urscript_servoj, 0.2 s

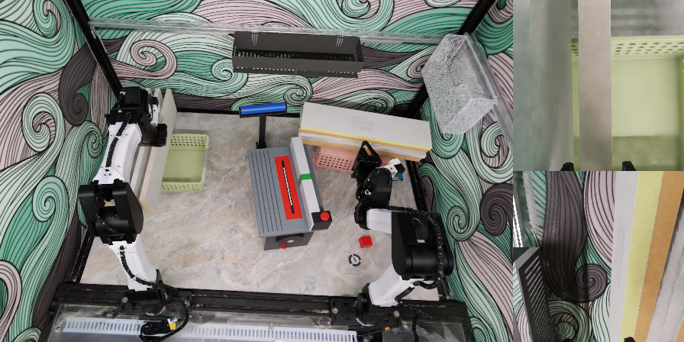R joints 2 99 35 62 5 90, 463 -306 201, 100 -6 -1, -1 1 -100, 29. L joints 8 110 103 -58 3 6, 463 355 189, 43 1 -90, 1 -100 0, 27. Camera -122 28 1000, 51 0 -86, 4 -100 2
servoj([0.0300, 1.7246, 0.6119, 1.0894, 0.0933, 1.5762]) # right
rq_move(176) # right
servoj([0.1421, 1.9270, 1.7988, -1.0055, 0.0486, 0.1032]) # left
rq_move(181) # left

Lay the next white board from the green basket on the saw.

rq_move(173) # right
servoj([0.1458, 1.9308, 1.8152, -1.0183, 0.0532, 0.1126]) # left
rq_move(255) # left
